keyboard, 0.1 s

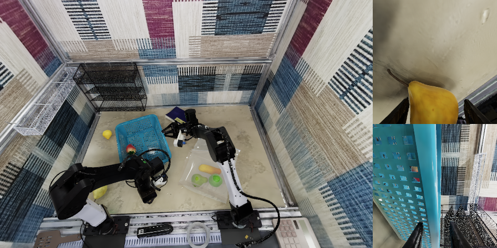R -143 777 545, -97 9 -23, -9 -100 0, 34. L -216 854 218, -6 97 -25, 58 -17 -80, 70. Camera 883, -2 79 62, 100 2 0

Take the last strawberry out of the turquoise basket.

R> x1 L> r22 w1 q1 j1
